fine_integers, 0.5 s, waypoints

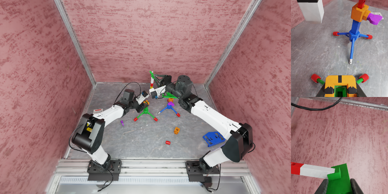R 407 2 396, 71 70 -4, -8 13 99, 33. L 381 55 168, 45 -74 -51, -86 -52 0, 34. Camera -120 75 863, 63 -2 -78, 0 -100 3
40680,216,39647,6025,18002,16340,3254,38121,5514,16810,20670,-11681,11803,3360

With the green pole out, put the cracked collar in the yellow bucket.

40671,220,39632,6023,18010,16340,2004,38109,5557,21060,20591,-11716,11969,1776
